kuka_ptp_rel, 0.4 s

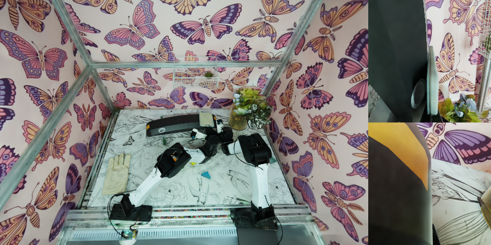R joints 15 135 65 50 6 -10, 557 -172 25, 93 14 -35, 22 -96 19, 4. L joints -52 145 95 50 -57 -83, 487 -80 133, 100 9 0, 1 -13 99, 3. Camera -118 43 898, 63 3 -77, 5 -100 1

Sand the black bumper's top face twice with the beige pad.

R: GRIP(0.0)
L: PTP_REL {A1 6.92, A2 -15.19, A3 -28.47, A4 12.91, A5 6.90, A6 -7.08}
L: GRIP(0.0)
